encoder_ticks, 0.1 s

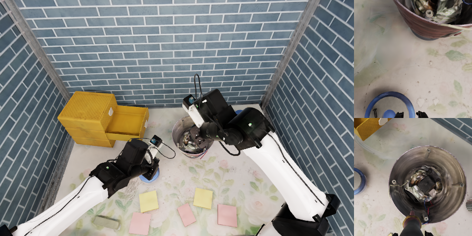R joints 40 95 122 -79 11 0, 313 -86 356, 59 24 -77, 54 -83 14, 22. L joints -39 75 60 -29 -2 2, 296 73 188, 56 -41 -72, -63 -77 -5, 15. Camera -57 -2 861, 65 -2 -76, -5 -100 -1
2508,3123,3437,1150,2176,2052,22,1600,2906,2727,1713,2024,2074,15

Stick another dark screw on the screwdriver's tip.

2503,3109,3423,1175,2185,2060,0,1641,3000,2834,1536,2041,2047,16
